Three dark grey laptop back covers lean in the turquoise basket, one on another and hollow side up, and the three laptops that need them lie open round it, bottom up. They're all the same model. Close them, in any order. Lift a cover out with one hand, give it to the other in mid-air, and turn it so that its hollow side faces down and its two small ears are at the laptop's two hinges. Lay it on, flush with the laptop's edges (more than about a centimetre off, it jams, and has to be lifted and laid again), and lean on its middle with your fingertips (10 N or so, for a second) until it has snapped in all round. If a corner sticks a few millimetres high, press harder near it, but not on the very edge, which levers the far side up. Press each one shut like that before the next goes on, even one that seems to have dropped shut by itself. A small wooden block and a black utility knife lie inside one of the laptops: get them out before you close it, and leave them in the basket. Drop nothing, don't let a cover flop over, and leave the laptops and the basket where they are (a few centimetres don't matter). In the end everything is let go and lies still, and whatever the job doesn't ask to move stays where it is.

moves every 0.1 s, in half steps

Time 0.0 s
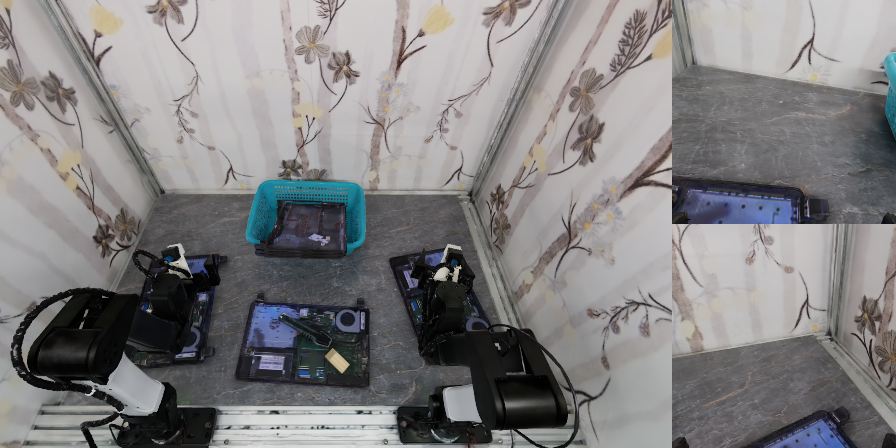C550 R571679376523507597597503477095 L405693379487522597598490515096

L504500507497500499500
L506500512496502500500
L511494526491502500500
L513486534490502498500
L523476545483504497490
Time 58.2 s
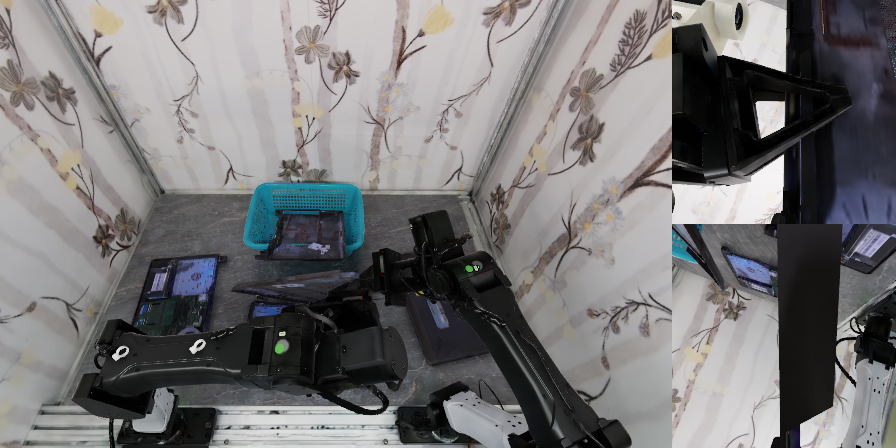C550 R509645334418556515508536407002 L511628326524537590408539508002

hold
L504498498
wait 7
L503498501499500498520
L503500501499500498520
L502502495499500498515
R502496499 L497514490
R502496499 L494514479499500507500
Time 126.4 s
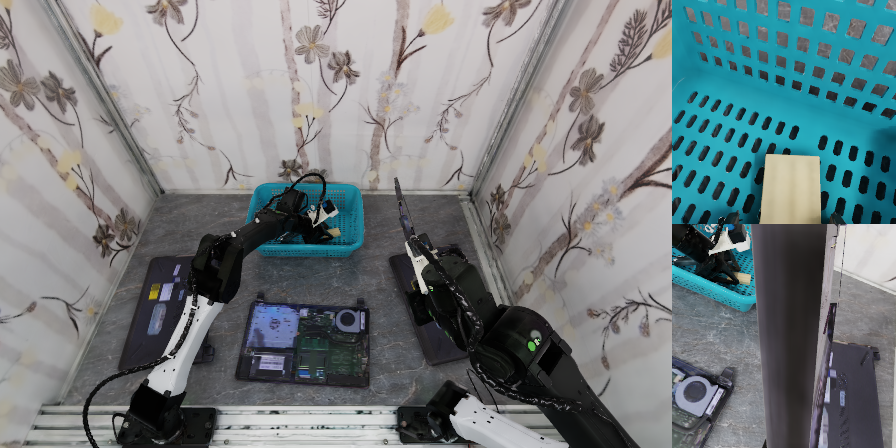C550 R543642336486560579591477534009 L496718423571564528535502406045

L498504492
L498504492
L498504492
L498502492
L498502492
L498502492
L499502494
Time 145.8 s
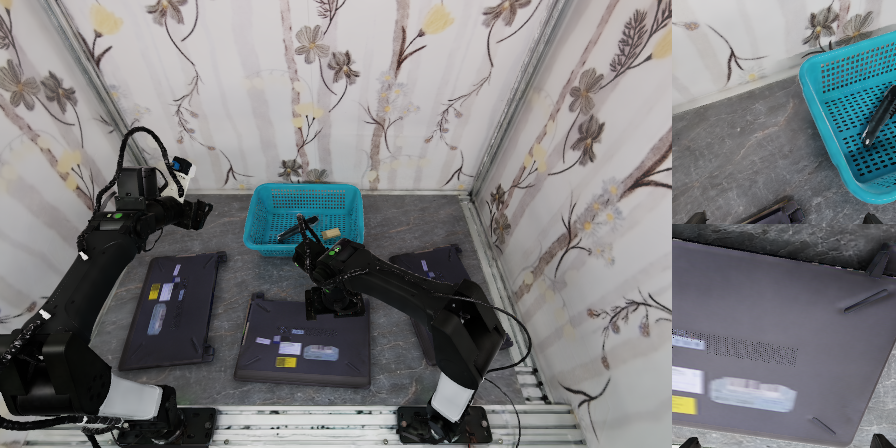C550 R502690337497600503599503513085 L415651392517559579595512471078

R552454487499508498506
R536464486
R527472486
R521476489
R520478490
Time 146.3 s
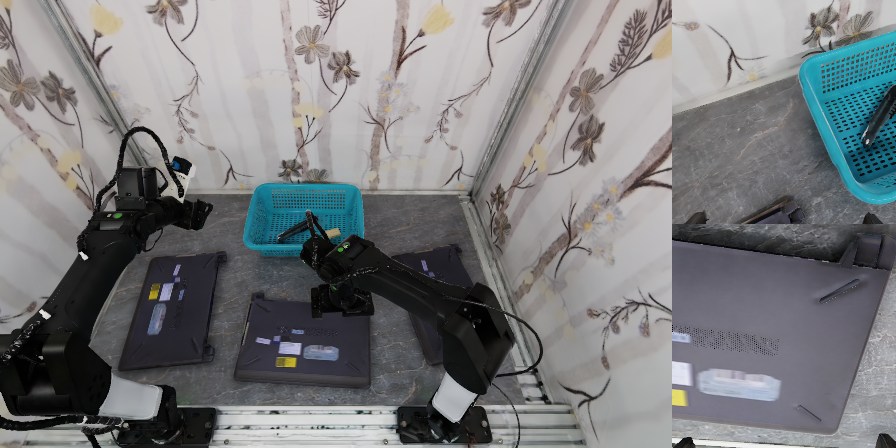C550 R505688336498600502599502511089 L415651392517559579595512471078

R518476491
R518476491
R513478491
R508486494
R504496498
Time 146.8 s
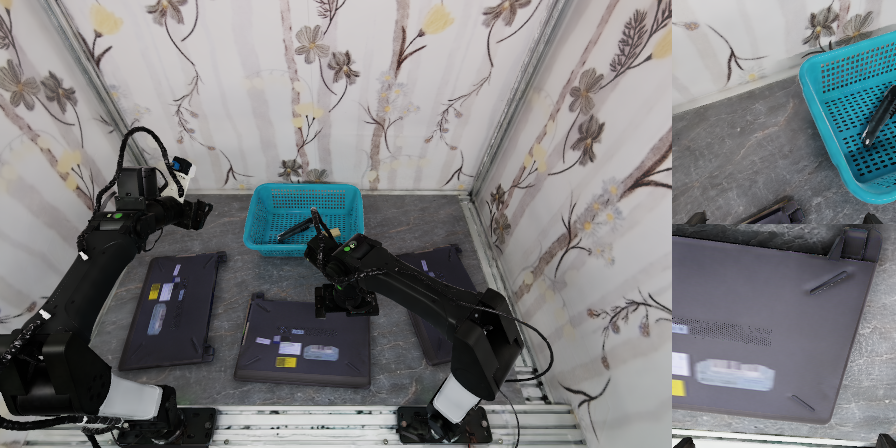C550 R508685335497600503599503510089 L415651392517559579595512471078

hold
hold
hold
hold
hold
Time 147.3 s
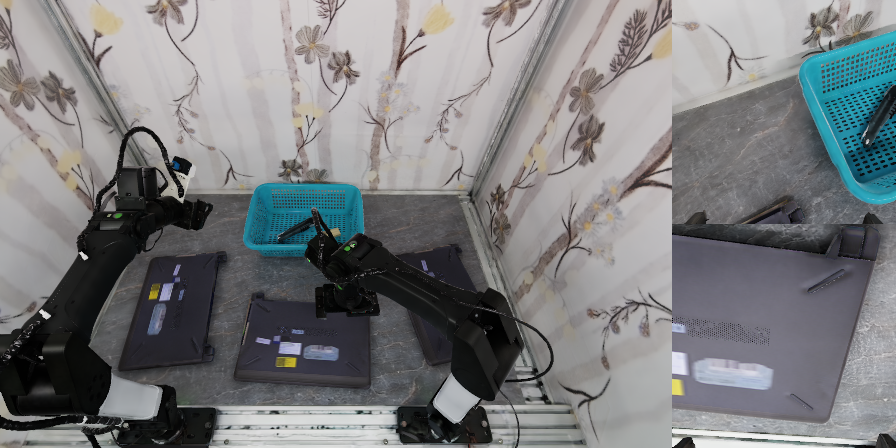C550 R508685335497600502599502510089 L415651392517559579595512471078

hold
hold
hold
hold
hold
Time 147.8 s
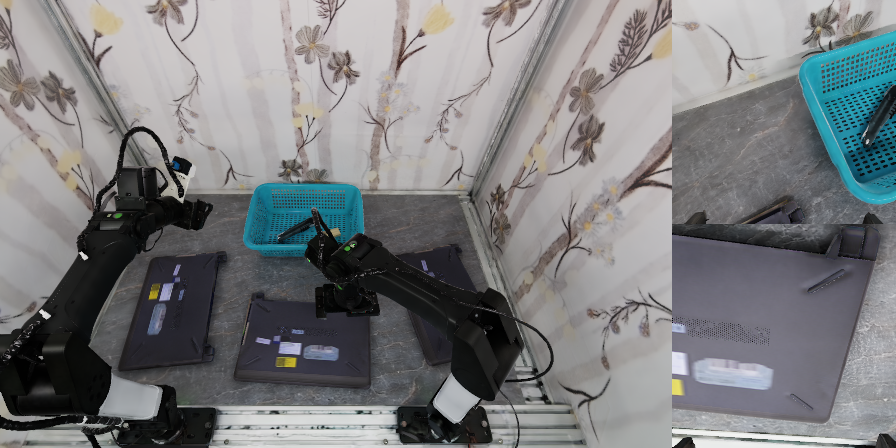C550 R508685335497600502599502510089 L415651392517559579595512471078

hold
hold
hold
hold
hold
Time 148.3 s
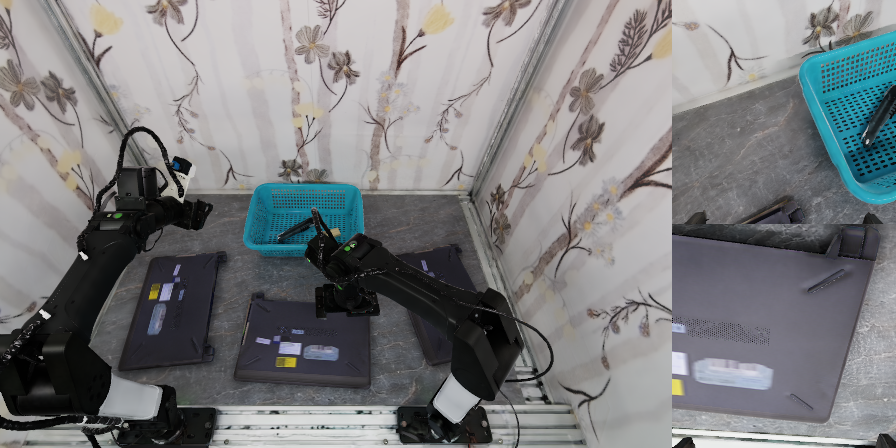C550 R508685335497600502599502510089 L415651392517559579595512471078

done
